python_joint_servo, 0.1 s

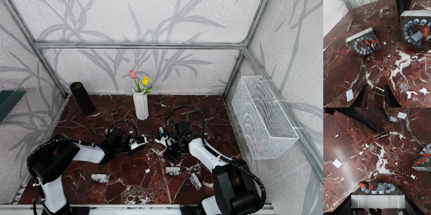R joints 19 83 48 -33 -22 -40, 270 -144 75, 20 48 -86, 90 -44 -4, 67. L joints -35 110 43 37 25 35, 328 -22 48, 38 -80 -47, -92 -25 -30, 24. Camera -102 -110 867, 64 -1 -76, 0 -100 1
right.servo_j([0.333, 1.457, 0.834, -0.575, -0.389, -0.707])
right.gripper.move(0.067)
left.servo_j([-0.619, 1.921, 0.755, 0.649, 0.432, 0.608])
left.gripper.move(0.024)

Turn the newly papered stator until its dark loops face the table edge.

right.servo_j([0.399, 1.392, 0.756, -0.414, -0.223, -0.377])
right.gripper.move(0.057)
left.servo_j([-0.625, 1.917, 0.846, 0.507, 0.271, 0.394])
left.gripper.move(0.025)
